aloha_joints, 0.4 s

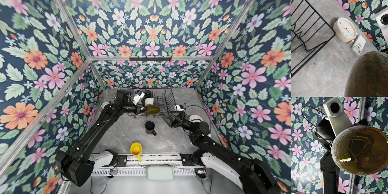R joints 27 56 17 62 -41 105, 207 -76 304, 32 90 29, 13 26 -96, 94. L joints -23 73 70 -35 48 -13, 265 56 294, 19 -88 -43, -66 -44 61, 5. Camera -48 64 801, 63 0 -77, -1 -100 0
[-0.404, 1.276, 1.225, -0.612, 0.841, -0.220, 0.05, 0.473, 0.976, 0.303, 1.083, -0.716, 1.826, 0.99]

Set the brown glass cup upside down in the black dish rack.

[-0.417, 1.301, 1.232, -0.440, 0.944, -0.203, 0.00, 0.473, 0.976, 0.303, 1.083, -0.716, 1.826, 1.00]
